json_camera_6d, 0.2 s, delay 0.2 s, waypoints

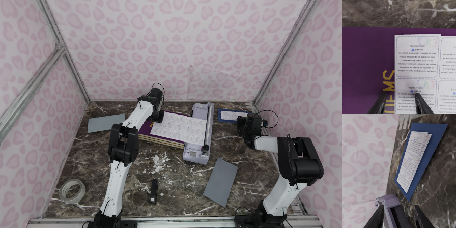R 392 38 1010, 8 -35 93, 20 92 33, 42. L -87 34 1032, 5 35 93, 97 20 -12, 41. Camera 889, 3 -65 -76
{"right": {"position": [0.392, 0.038, 1.010], "rotation": [0.977, -0.162, -0.140, 0.200, 0.923, 0.329], "gripper": 0.042}, "left": {"position": [-0.087, 0.034, 1.032], "rotation": [0.231, -0.914, 0.333, 0.972, 0.200, -0.124], "gripper": 0.041}}

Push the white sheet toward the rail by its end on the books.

{"right": {"position": [0.321, 0.064, 0.945], "rotation": [0.709, -0.683, -0.176, 0.629, 0.499, 0.596], "gripper": 0.054}, "left": {"position": [-0.093, 0.062, 1.041], "rotation": [0.243, -0.877, 0.415, 0.970, 0.211, -0.120], "gripper": 0.042}}
